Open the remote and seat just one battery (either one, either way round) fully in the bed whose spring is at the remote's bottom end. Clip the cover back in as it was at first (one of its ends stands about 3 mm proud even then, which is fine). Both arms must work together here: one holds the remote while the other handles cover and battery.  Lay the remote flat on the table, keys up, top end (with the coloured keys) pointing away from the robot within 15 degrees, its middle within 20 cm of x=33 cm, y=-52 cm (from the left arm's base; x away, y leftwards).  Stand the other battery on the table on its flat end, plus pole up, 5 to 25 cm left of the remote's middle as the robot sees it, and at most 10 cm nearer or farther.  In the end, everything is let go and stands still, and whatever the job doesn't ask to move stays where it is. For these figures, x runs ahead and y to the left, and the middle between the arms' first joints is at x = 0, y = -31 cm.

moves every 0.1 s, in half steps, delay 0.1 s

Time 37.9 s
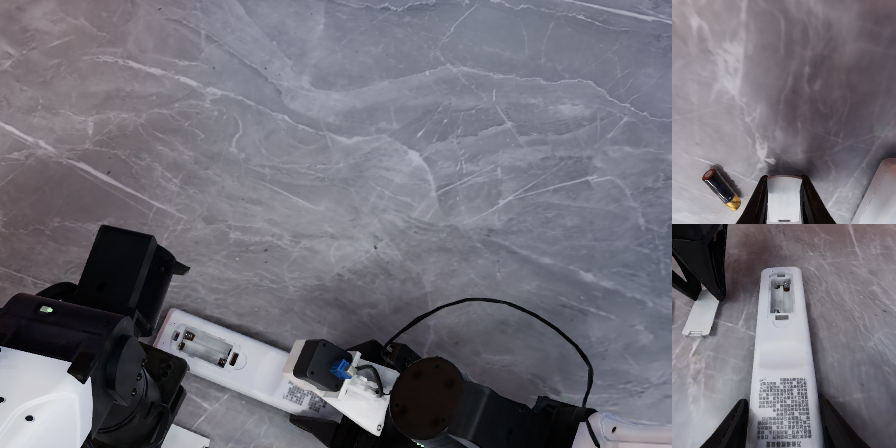C571 R493692276424558528538505592048 L461693268502600492536507593024

L506494525513502492490
L505494523513502494490
L505494523513502494504
L505494523513502494500
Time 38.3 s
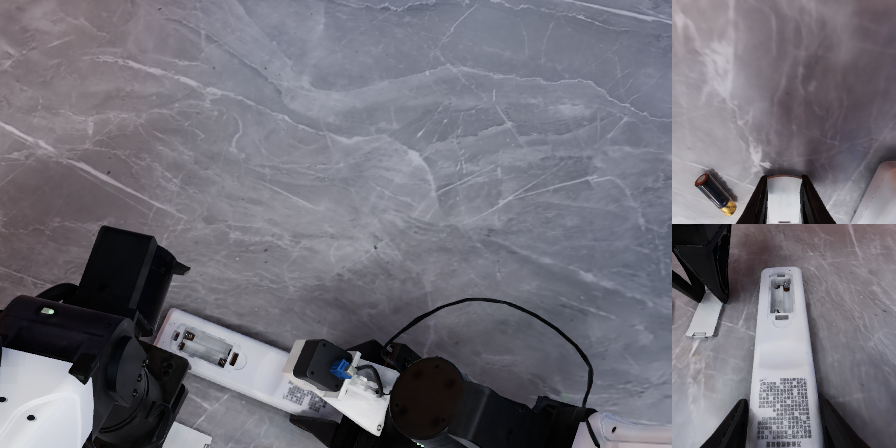C571 R493692276424558528538505592048 L461693268502600492536507593024

L505494523513502494500
L505494523513502494500
L505492523513502494500
L505494523513502494516
L505494523513502494516
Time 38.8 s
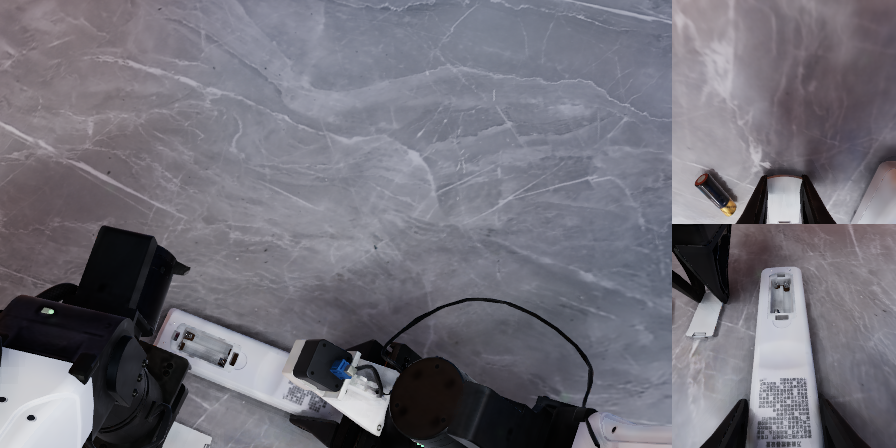C571 R493692276424558528538505592048 L461693268502600492536507593026

L505494523513502494511
L506494525515502492500
L508494528515502492500
L506494525515502492500
L506476525515502492500
L506458525515502492500
L509432518516496497500
L509406511518492502500
L511404491521478511500
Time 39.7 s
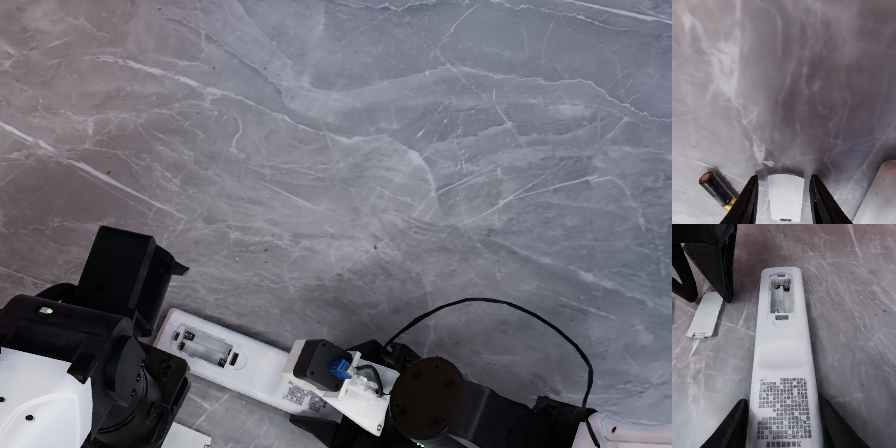C571 R493692276424558528538505592048 L461691267502600492535507594038

L510412470523466520500
L508438452521458526500
L498464442515454526500
L491474457514460522500
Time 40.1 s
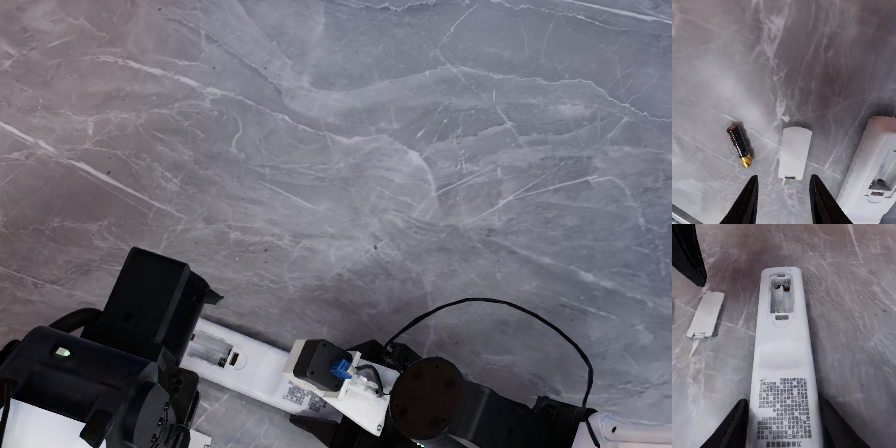C571 R493692276424558528538505592048 L464684261492600498521504598038

L491476472515464520495
L492472480518468516495
L494472481516472514500
L494472481515478511500
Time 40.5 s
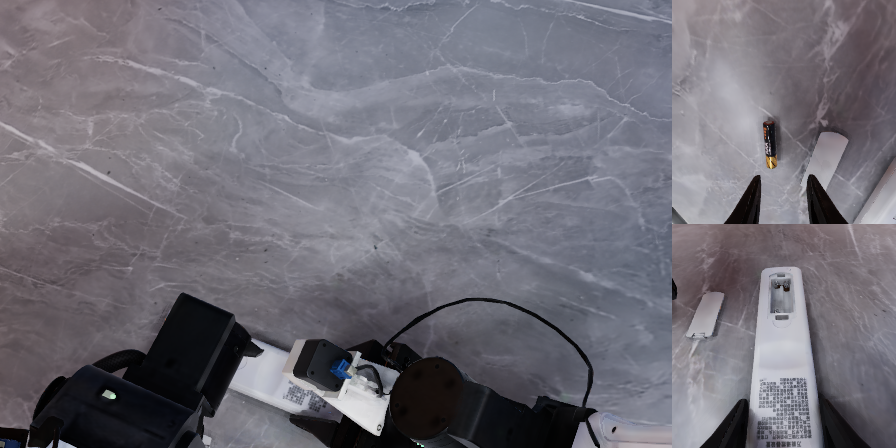C571 R493692276424559528538505592048 L463685257483598497507504600034

L493476489513484506500
L491482497509490503500
L490486499508496501500
L493488502508498501500
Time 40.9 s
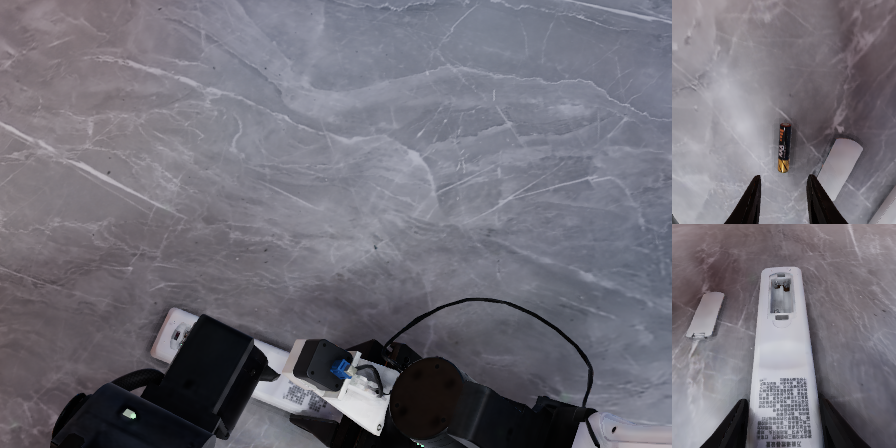C571 R493692276424559528538505592048 L463686254478598497500503600034

L496488505508500501500
L499484508509500499500
L499482510509500499500
L497482508509500499500
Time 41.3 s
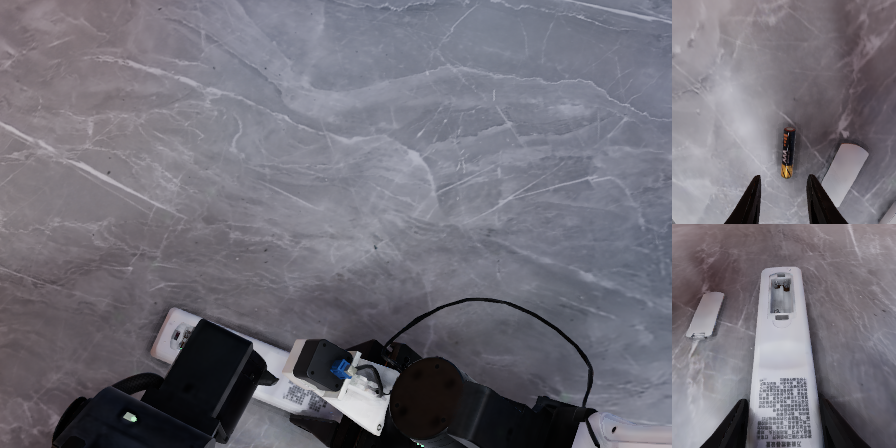C571 R493692276424559528538505592048 L462687254478597497500503600034

L499482508509500499500
L499482508509500499500
L500482506509500499500
L500484506507500498500
L501486504507500498500
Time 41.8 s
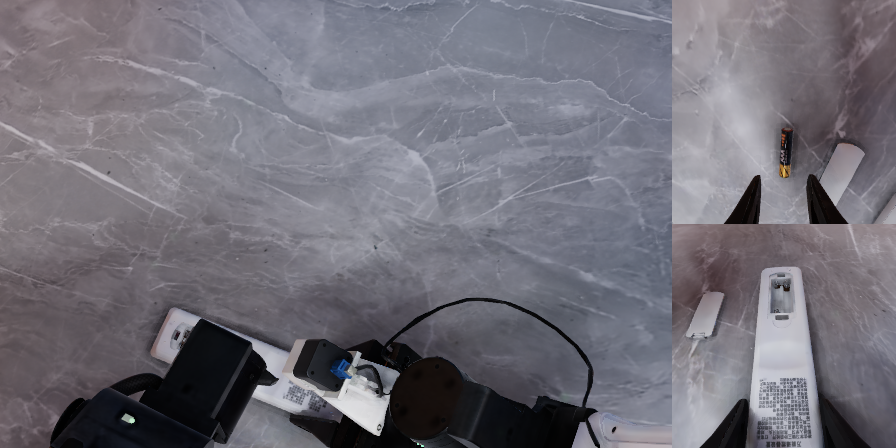C571 R493692276424559528538505592048 L462685254478597499500501600034

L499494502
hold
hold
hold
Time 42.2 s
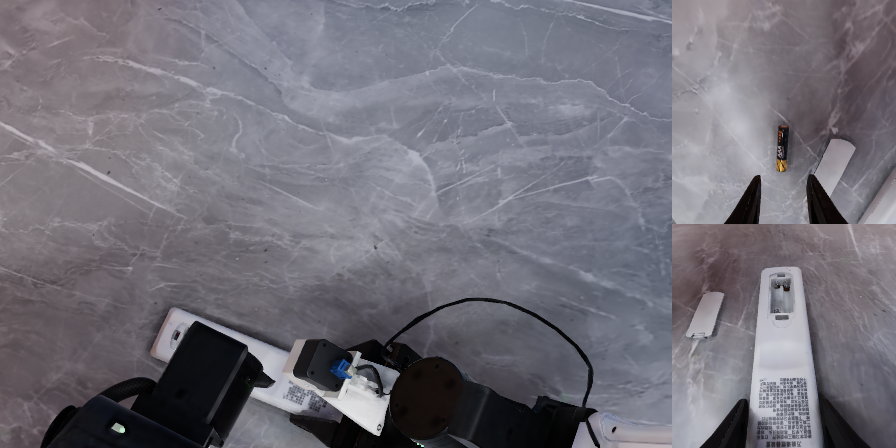C571 R493692276424559528538505592048 L462685255478598501500499600034

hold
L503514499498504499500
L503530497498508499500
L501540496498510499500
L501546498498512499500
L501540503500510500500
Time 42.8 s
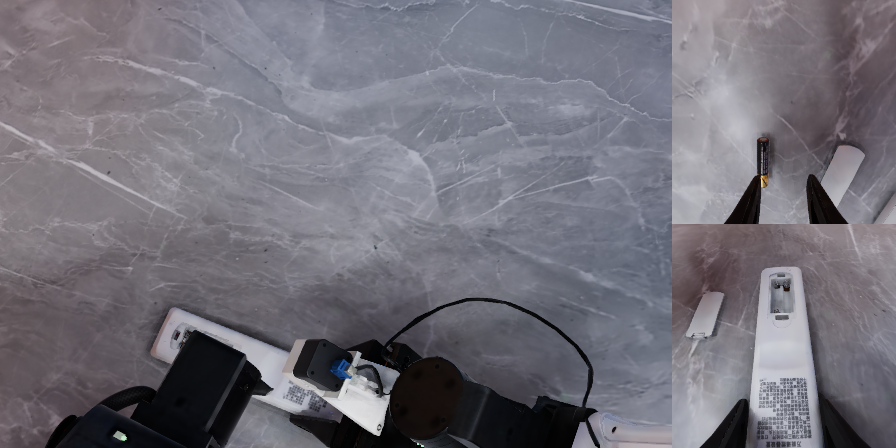C571 R493692276424559528538505592048 L461688253478598502501499600034

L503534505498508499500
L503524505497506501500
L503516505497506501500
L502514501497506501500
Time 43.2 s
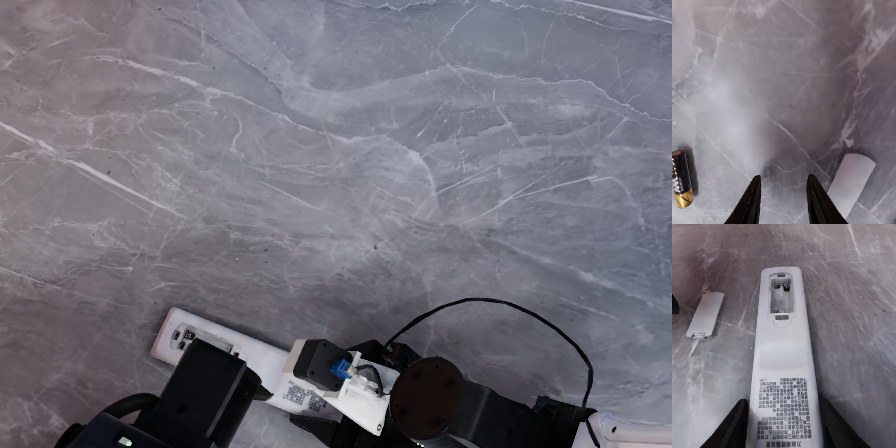C571 R493692276424559528538505592048 L462691254479598503502497600034

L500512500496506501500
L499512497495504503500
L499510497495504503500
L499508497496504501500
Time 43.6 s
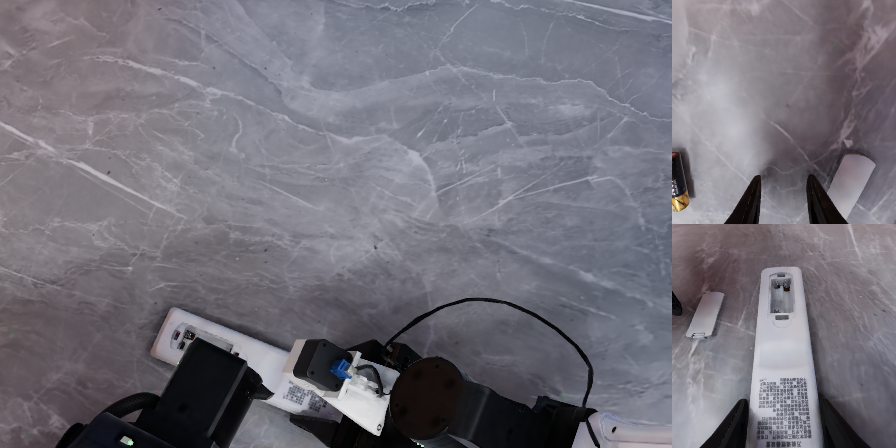C571 R493692276424559528538505592048 L462692254479598503503498600034

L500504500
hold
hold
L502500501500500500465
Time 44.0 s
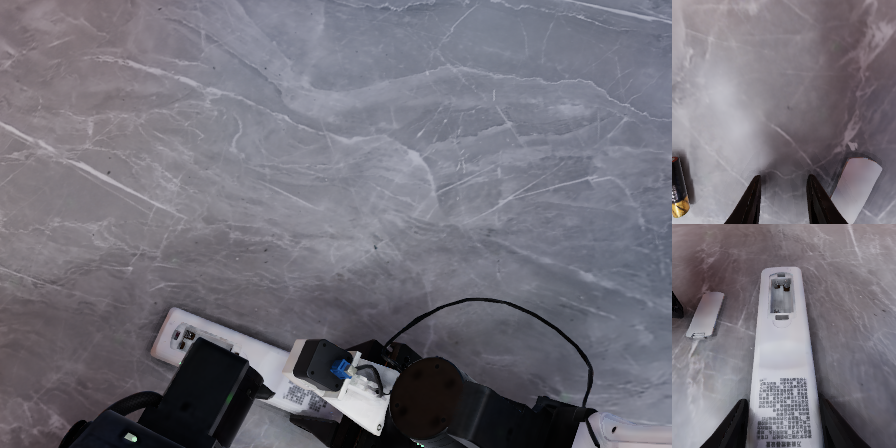C571 R493692276424559528538505592048 L462693254478598502505499600034

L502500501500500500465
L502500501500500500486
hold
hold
